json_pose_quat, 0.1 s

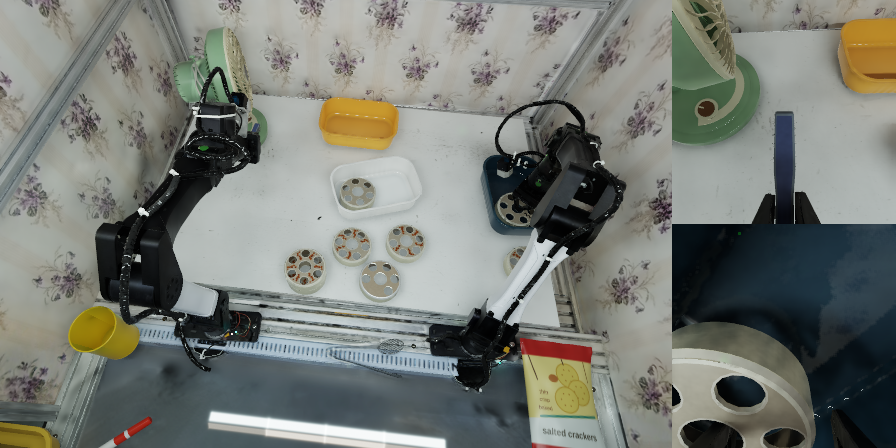R 383 -474 50, 4 -2 -100, 74 -68 4, 53. L 407 259 208, 77 -9 -63, -11 -99 0, 10. Camera -196 8 894, 49 3 -87, 7 -100 0
{"right": {"position": [0.383, -0.474, 0.050], "rotation": [0.016, 0.915, 0.402, 0.012], "gripper": 0.053}, "left": {"position": [0.407, 0.259, 0.208], "rotation": [0.026, 0.901, -0.051, 0.431], "gripper": 0.010}}

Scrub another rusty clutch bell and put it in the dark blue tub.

{"right": {"position": [0.381, -0.473, 0.061], "rotation": [0.027, 0.915, 0.402, 0.019], "gripper": 0.052}, "left": {"rotation": [0.026, 0.901, -0.051, 0.430], "gripper": 0.000}}
